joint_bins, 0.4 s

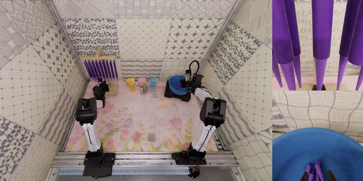R joints -11 116 87 -2 -17 -10, 581 -363 164, 86 14 -50, 16 -99 0, 24. L joints 5 121 62 57 7 1, 573 339 159, 100 -3 -3, -3 -100 0, 3. Camera -119 61 881, 63 0 -77, 0 -100 0

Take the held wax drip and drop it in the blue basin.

145 97 113 117 136 136 76 128 132 120 141 127 128 0
